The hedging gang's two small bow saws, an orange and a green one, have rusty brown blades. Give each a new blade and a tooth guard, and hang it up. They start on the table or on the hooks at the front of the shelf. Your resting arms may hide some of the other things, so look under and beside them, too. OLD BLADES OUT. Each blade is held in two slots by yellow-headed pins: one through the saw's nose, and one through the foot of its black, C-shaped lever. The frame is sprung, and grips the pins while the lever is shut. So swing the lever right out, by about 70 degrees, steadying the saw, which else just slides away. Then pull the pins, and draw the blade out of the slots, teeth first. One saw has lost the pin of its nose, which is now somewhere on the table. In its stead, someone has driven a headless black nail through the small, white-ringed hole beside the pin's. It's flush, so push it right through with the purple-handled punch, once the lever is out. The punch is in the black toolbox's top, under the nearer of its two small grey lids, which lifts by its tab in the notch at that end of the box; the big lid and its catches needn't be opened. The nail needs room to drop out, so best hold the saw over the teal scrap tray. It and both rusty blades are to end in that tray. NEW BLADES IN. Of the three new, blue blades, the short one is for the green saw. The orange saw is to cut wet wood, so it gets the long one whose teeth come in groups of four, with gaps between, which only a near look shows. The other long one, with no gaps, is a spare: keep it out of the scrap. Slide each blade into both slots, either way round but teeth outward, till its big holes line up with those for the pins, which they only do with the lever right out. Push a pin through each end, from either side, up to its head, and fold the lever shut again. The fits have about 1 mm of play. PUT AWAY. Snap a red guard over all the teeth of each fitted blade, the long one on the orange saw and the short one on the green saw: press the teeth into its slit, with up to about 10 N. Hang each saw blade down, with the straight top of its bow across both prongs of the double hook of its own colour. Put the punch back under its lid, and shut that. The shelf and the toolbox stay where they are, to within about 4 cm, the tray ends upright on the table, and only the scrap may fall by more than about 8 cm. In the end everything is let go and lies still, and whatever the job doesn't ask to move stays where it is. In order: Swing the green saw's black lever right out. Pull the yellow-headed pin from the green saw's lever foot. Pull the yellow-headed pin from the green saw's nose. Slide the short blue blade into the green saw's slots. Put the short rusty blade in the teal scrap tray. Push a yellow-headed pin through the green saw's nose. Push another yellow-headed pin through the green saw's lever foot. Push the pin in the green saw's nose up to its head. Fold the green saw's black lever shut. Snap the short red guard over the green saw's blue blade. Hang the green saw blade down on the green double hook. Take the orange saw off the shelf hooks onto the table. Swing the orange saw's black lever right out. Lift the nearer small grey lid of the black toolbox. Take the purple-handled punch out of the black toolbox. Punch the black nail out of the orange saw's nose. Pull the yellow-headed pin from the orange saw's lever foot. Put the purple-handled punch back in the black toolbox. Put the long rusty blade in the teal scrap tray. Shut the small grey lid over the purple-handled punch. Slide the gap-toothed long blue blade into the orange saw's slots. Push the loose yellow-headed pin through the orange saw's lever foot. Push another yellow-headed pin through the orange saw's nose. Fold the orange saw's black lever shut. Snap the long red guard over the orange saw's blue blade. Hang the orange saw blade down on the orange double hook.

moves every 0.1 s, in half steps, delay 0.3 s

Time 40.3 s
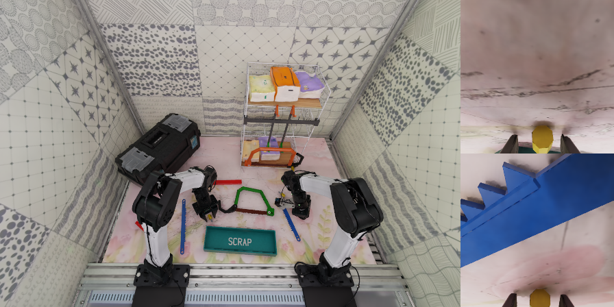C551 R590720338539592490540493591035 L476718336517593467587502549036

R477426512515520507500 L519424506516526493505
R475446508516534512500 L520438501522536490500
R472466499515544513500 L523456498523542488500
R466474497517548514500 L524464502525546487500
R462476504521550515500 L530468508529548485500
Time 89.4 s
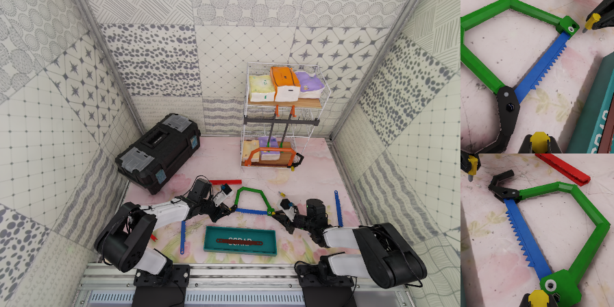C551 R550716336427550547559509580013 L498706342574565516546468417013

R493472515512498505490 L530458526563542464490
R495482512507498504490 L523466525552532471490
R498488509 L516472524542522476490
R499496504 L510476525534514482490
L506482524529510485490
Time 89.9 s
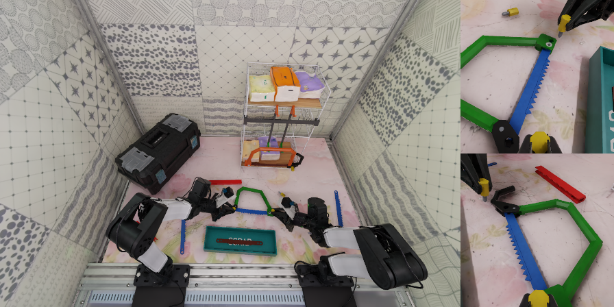C551 R549712338425544549557506582013 L503706344585551511523483404013

L503486524525508487490
L503490524523508488490
L503484521520506489490
L504478520520504489490
L506472521520504489490
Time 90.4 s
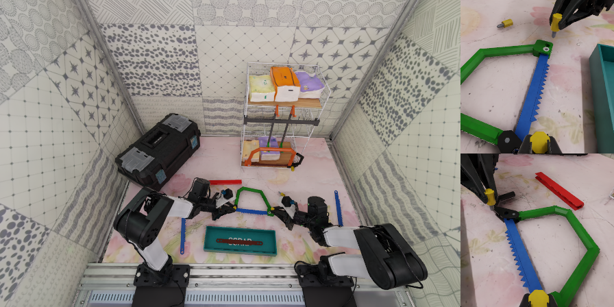C551 R548711339424542549556506583013 L504707345588546509515490402013

L506474518520504489490
L504476517518504489490
L504476517516502490490
L504480514515502492490
L505486510511502494490
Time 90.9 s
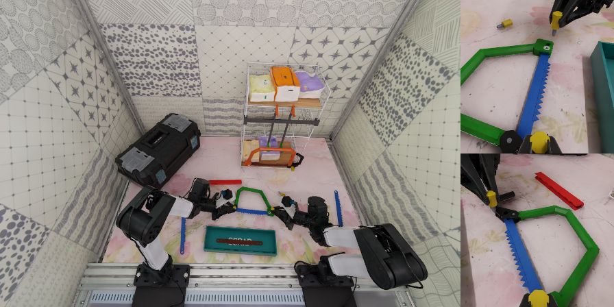C551 R548711339424542549556506582013 L504708346589544509514493401013

L502492507505502497490
L500496503
hold
hold
hold
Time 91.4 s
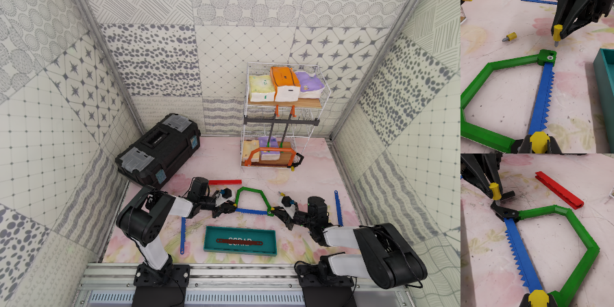C551 R548711339424543549556506582013 L504705348591540511512499401013

R503506500 L500504503
R506510502 L498508506
R506514505 L496514507
R505510507 L495516509
R503504505507498501490 L497512510
R500500506510496501490 L500508513
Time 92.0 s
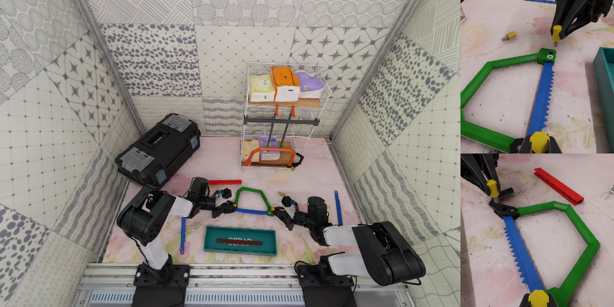C551 R549713339425544549557508582013 L504706348591540511512498401013

R502502504510494501490 L498506514507500498490
R500504503509494502490 L500504516507500498490
R499500502509494502490 L501500514507500498490
R496492499509494502490 L504496511
R494488498509496502490 L503492508
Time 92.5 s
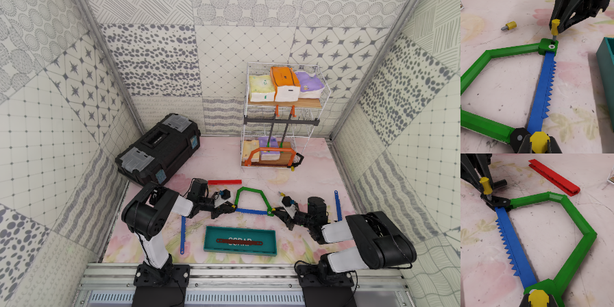C551 R551717341426546549559508581013 L503710348590541510513496401013

R494490498506496502490 L503492508
R495490496506496502490 L503494508
R495492496506496502490 L503494508
R495494496504496501490 L502494507
R497496495 L502496504
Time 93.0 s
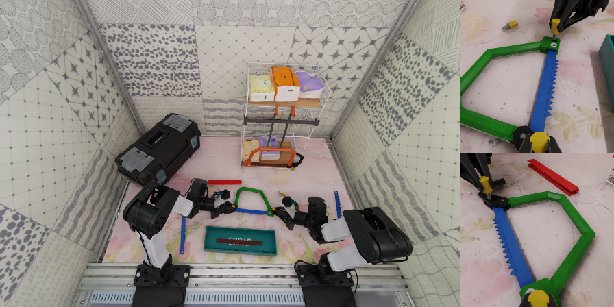C551 R551717341426545550558507581013 L502710349591541511513498401013

R498500493
R500500494
R500502494
R501504496
R501504496
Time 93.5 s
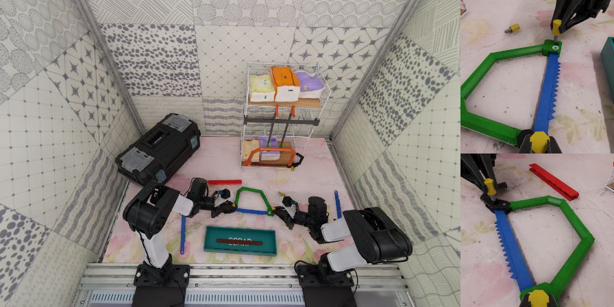C551 R551716342425543550557505582013 L503710350591540511513499401013

R500502497
hold
hold
hold
R501504498
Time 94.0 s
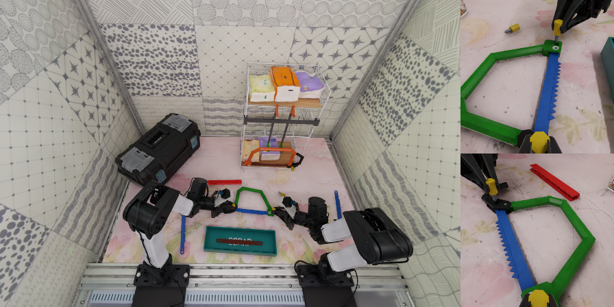C551 R551716341425543550557505582013 L503710350591540511513499401013

R501504498
R501504498
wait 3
L499502502
R500504500 L499504502
R500508500 L499508502
R500514500 L500510500
R500516503 L502514501
R500512506 L502514501
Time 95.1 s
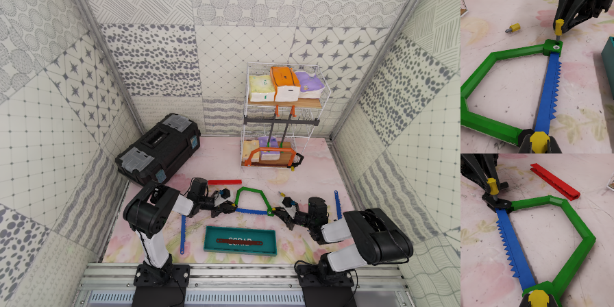C551 R551716341425543550557506582013 L503710350591540511513499401013

R500512506 L500516500
R500510506507500501490 L500516500
R499510507507500501490 L498518499
R499508507507500501490 L498518499
R500506506 L498512499
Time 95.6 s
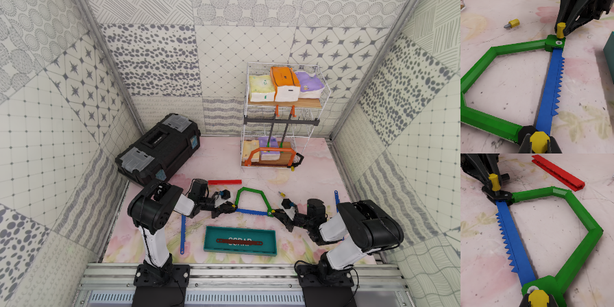C551 R551720340425545548557508582013 L503713350591540511512498401013

R502504504 L500508497
R502506501 L500504494
R502506501 L500504494
R502506501 L500504494
R502504501 L500504494
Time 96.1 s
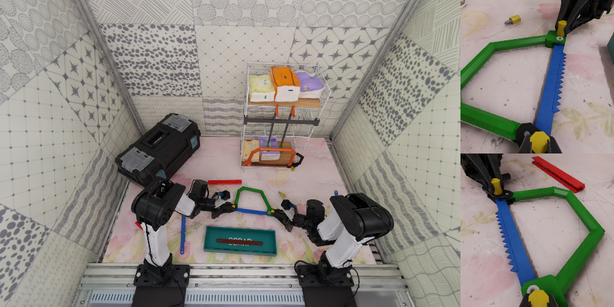C551 R550721341424542549556505583013 L503715351591540511513499401013

R501506498 L500504494
R501504498 L500504494
R503504500 L500504494
R503504500 L500504494
R501506498 L498504496
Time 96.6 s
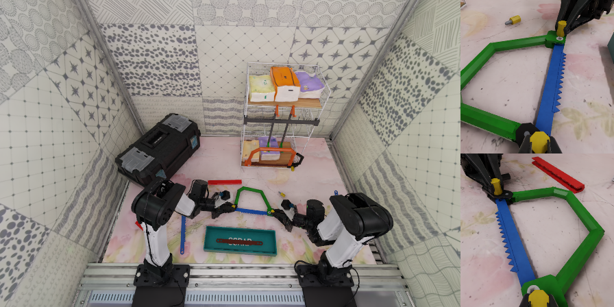C551 R550721341424542549556505583013 L503715351591540511513499401013

R501504498 L498504496
R501504498 L498504499
R501504498 L498504499
R501504498 L498504499
R501504498 L498504499
R501504498 L498504499
R501504498 L498504499
R501504498 L500504497
R501504498
R500504497
R500504497
R500504497
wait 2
R497490503504498501525 L498502499497498500526
R494476510512496505525 L498502499497498500526
R494476510513496503520 L498502499497500500520
R494474513516498503500 L502496504
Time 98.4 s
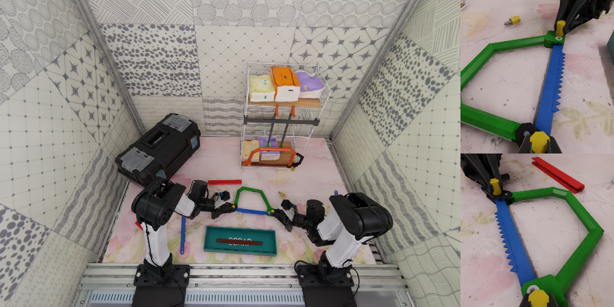C551 R550721341424542549556505582015 L503715351591540512513500401015

R503460508511500502500 L503492508
R516448503509500502500 L505492507
R519434503504508498500 L498474506
R516434500497512495500 L489458504
R499456507488522492500 L477434502503498497500
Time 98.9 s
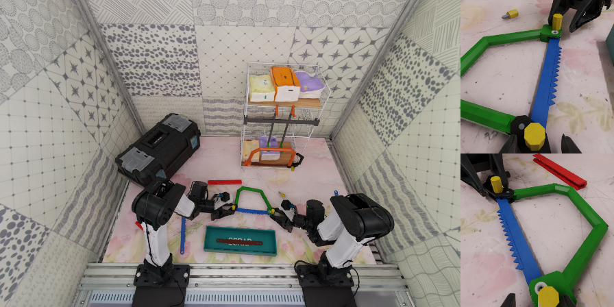C551 R551721340424543549557506582037 L502716350590541511513498401037

R487472521482532490500 L466414503505496497500
R480484536479542490500 L473432501497484497500
R486478554485550490500 L482462493486474501500
R488462569495556490500 L491492489473464503500
R487452576501558493500 L491498498472454505500
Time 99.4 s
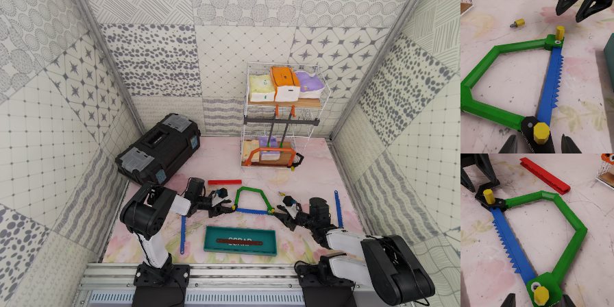C551 R552714339433551554566506575037 L499708351590541514516499401038

R486450578502558494500 L495486509479450503500
R484452576500558494500 L493478520482446503500
R486454572501558496500 L492476525485444503500
R484454568501558496500 L491478526483442501500
R486480565506546500500 L487482521482442503500
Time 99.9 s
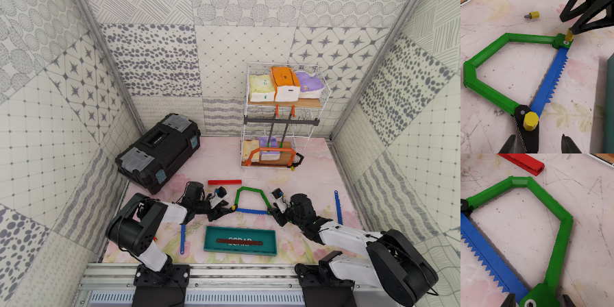C551 R549715344458567561584504554037 L497708347584548525536484408038

R488498563509532505500 L486486520482442503500
R490498552512520510500 L486490517486454501500
R479470546520512517500 L481494516485454503500
R471442546527506521500 L481494513482452503500
R469438545527504521500 L482488511480448504500
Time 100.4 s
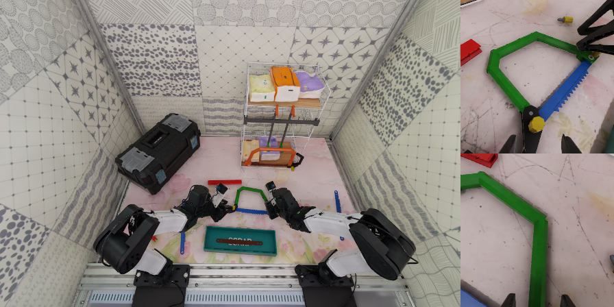C551 R548719350483577562595496531037 L497705347573555542561476425038

R472444542523504520500 L485482514482444503500
R473446540523502520500 L485478521482442503500
R473446537521502518500 L483478523482440503500
R473448535520502517500 L482478521482440503500
R477454530517500514500 L480480517482438503500
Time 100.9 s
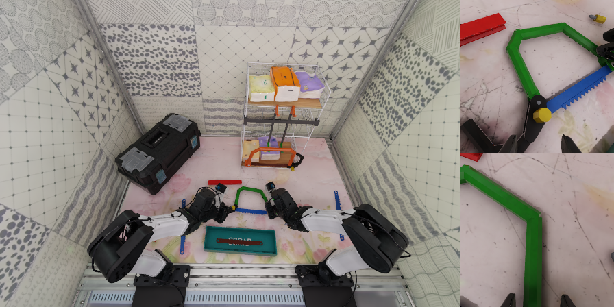C551 R549721351485576563596496528037 L495707345558565549579470447038

R482462524514500512500 L478480516480438504500
R488474516511500509500 L477484514480438504500
R493488505505500504500 L475488513479440506500
L472498508478440507500
L472500505478440510500
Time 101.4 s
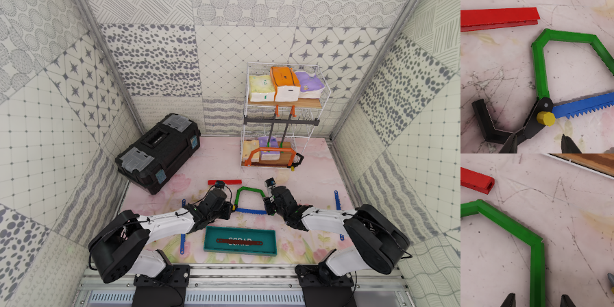C551 R545715356481570569596500527037 L495704345539574555592468478038

L472498502478442510500
R501504498 L472496502478442510500
R501504498 L470496501479442509500
L470496498480442511500
R501504498 L471498496480444511500
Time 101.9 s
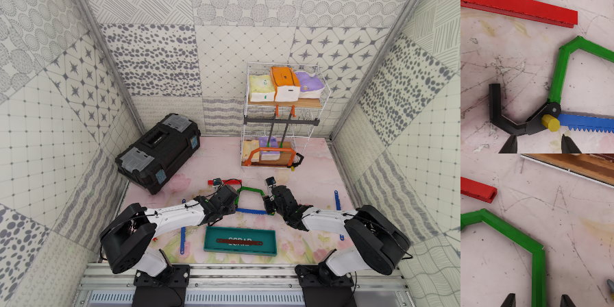C551 R545714356480568570596501527037 L495704345519584551595471513038

R501504498 L470496495478444513500
L467496495478444513500
L467496493478444513500
L467498493477444514500
L467498490475444513500
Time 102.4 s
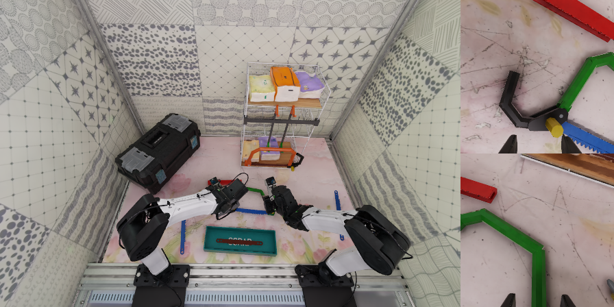C551 R545714356480568570596501527037 L495703344501591541586478545038

L466498487475446513500
L465498486473444513500
L466498484473446513500
L468506485478458513500
L465512483485472511500
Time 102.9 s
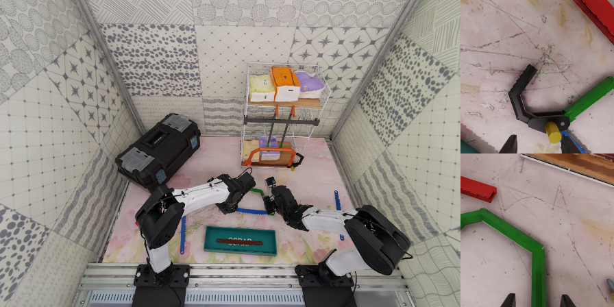C551 R545714356480569570596501527037 L496703344488596526569489572038

L466514484489484509500
L471514488493488508500
L469520490492492509500
L471524491494492510500
L474522493495494509500
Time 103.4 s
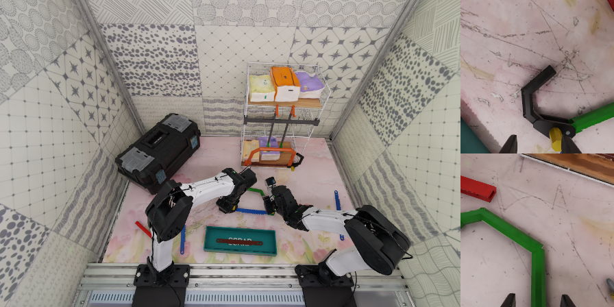C551 R545714356480569570596501527037 L495704344482597515554497584038

L478516495496494507500
L480510496498496506500
L480506499498496506500
L479506497498496506500
L479506497498496506500
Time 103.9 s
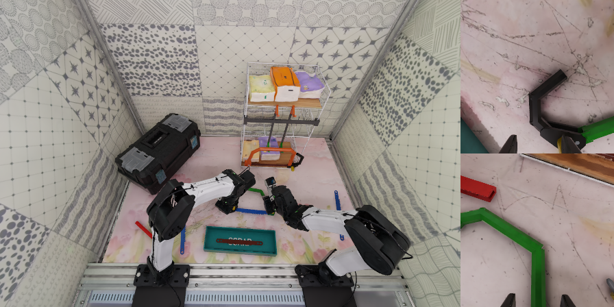C551 R545714356480569570596501527037 L494706343480597512552500585038

L480506496498496506500
L483504496498496506500
L489500498
L491500498
L491498498
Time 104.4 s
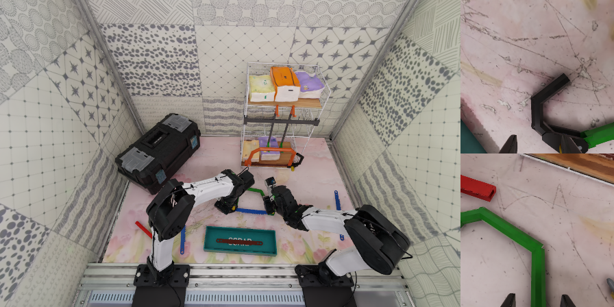C551 R545715356480569570596501527037 L493707343480597511551501586038

L493498499
L494500500
L497500500
hold
hold
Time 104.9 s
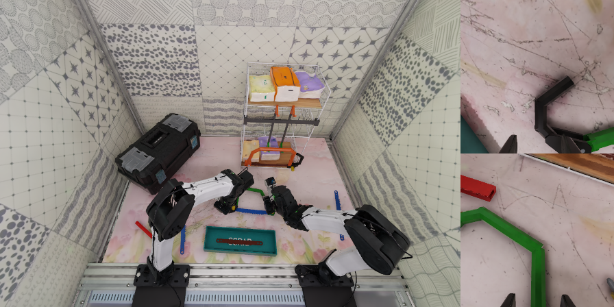C551 R545715356480569570596501527037 L492707342478597510550502586038

hold
hold
R499512504 L502512501
R497524510500496500500 L500524503
R495532515 L502536504
R493526518503496503500 L502540507
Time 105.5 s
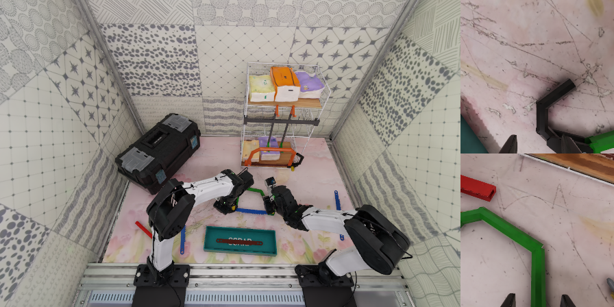C551 R545715356480569570596500527037 L491707342477597510550502586038

R491514516506496505500 L505534510
R491508516506496505500 L506528511504500495500
R493508515506496505500 L509522511504500495500
R495510512505496504500 L508522509
R495510512505496504500 L505522510
